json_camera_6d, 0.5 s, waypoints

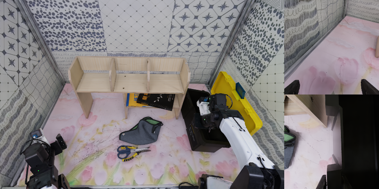R 276 144 761, -17 26 95, 98 12 14, 17. L -449 223 714, -45 -34 83, 87 -35 33, 88. Camera 799, 1 -68 -73
{"right": {"position": [0.276, 0.144, 0.761], "rotation": [0.072, -0.958, 0.276, 0.983, 0.115, 0.144], "gripper": 0.017}, "left": {"position": [-0.449, 0.223, 0.714], "rotation": [-0.180, -0.874, -0.452, 0.875, -0.352, 0.332], "gripper": 0.088}}

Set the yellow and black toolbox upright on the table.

{"right": {"position": [0.265, 0.166, 0.790], "rotation": [-0.010, -0.960, 0.279, 0.999, -0.019, -0.028], "gripper": 0.002}, "left": {"position": [-0.449, 0.223, 0.714], "rotation": [-0.180, -0.874, -0.451, 0.875, -0.352, 0.332], "gripper": 0.088}}
